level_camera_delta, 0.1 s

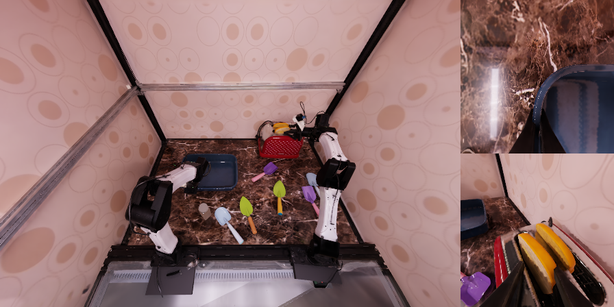R 358 591 678, -77 35 53, 54 -8 84, 37. L -235 742 360, -43 90 10, -1 -12 99, 4. Camera 798, 0 77 64, 100 0 0

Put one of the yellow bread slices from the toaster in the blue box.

R500500500500500500491 L500500500500500500496
